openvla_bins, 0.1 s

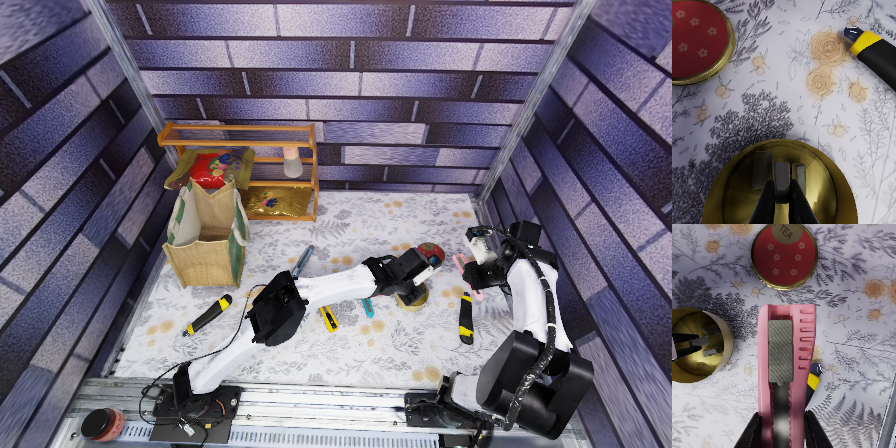R 358 138 785, -10 26 96, 97 -17 14, 27. L 238 188 874, 58 28 77, 44 69 -58, 10. Camera 849, 0 -63 -77

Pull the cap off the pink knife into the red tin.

128 128 128 128 128 128 0 128 128 128 128 128 128 59
